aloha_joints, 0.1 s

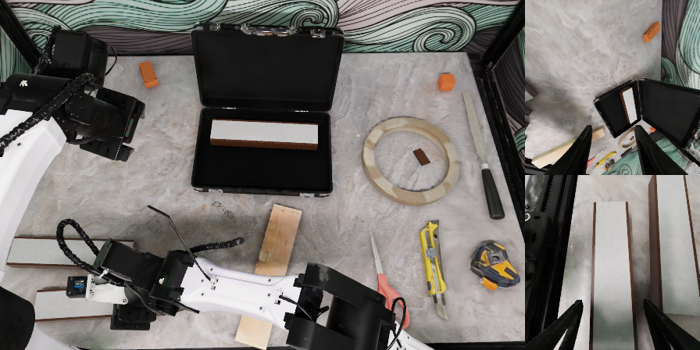R joints 72 137 106 -24 -12 -17, 145 267 34, -2 59 -81, 100 6 2, 77. L joints -8 98 94 -62 5 -79, 396 231 212, 40 -15 -91, 85 -32 42, 54. Camera -1 7 840, 45 0 -89, 0 -100 0
[-0.139, 1.709, 1.640, -1.081, 0.096, -1.377, 0.57, 1.262, 2.392, 1.843, -0.421, -0.217, -0.305, 0.83]

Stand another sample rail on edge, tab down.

[-0.139, 1.709, 1.640, -1.081, 0.095, -1.377, 0.58, 1.259, 2.397, 1.813, -0.409, -0.217, -0.307, 0.83]
